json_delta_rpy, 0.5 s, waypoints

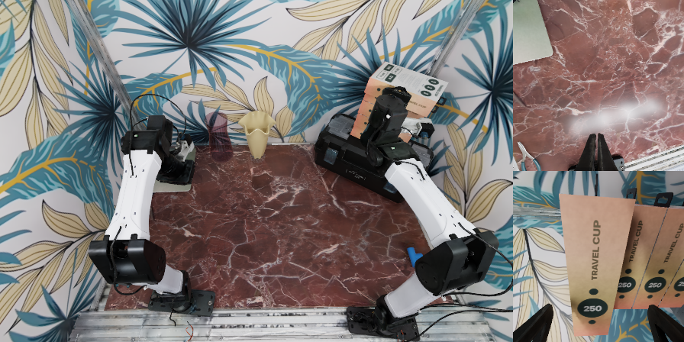R 492 -276 430, 87 -49 -6, -7 0 -100, 89. L 288 310 259, 28 -16 -95, -10 -99 14, 1. Camera -135 55 883, 61 6 -79, 10 -100 0

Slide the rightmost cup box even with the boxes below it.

{"right": {"position": {"x": 8.7, "y": 4.0, "z": 43.3}, "rotation": {"roll": 0.0, "pitch": -3.1, "yaw": -4.3}, "grip": 1.00}, "left": {"position": {"x": 0.3, "y": 0.0, "z": -0.2}, "rotation": {"roll": 0.1, "pitch": 0.0, "yaw": 0.0}}}
